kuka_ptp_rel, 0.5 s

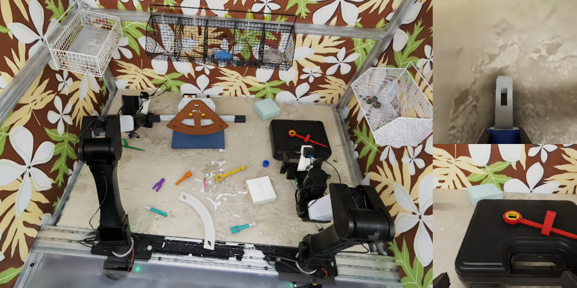R joints 0 88 9 68 -2 -2, 354 -288 100, 98 6 -20, 6 -100 2, 95. L joints 7 127 80 3 9 9, 558 351 19, 72 -7 -69, -11 -99 -1, 26. Camera -158 2 876, 57 2 -82, 8 -100 3

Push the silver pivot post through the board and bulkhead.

L: PTP_REL {A1 0.94, A2 -10.63, A3 -4.60, A4 -6.33, A5 0.43, A6 -0.16}
L: GRIP(0.0)
